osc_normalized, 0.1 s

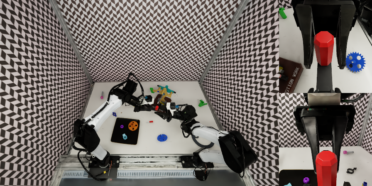R 247 -43 253, 21 97 9, 97 -22 12, 33. L 258 5 257, -11 -82 -56, -97 21 -12, 22. Camera -120 56 881, 63 1 -78, 0 -100 -2

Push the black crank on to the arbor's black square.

[0.000, 0.000, 0.000, 0.000, 0.000, 0.000, 1.00, 0.000, 0.000, 0.000, 0.000, 0.000, 0.000, 1.00]
